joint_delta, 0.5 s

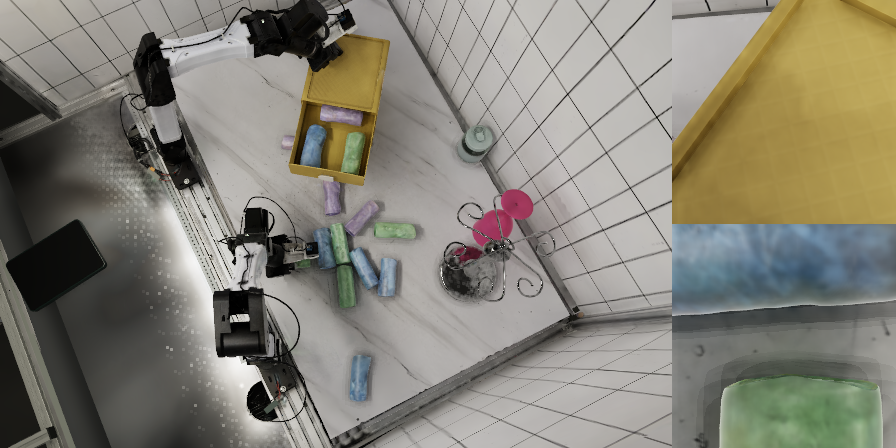R joints 65 94 44 -41 25 87, 163 -110 15, 39 -17 -90, -35 -94 2, 32. L joints -5 101 93 -39 0 0, 486 264 236, 69 -6 -73, -8 -100 0, 0. Camera 163 -364 1391, 10 20 -97, 89 -45 0

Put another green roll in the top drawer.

R496437592356494490483 L500505500485497502500
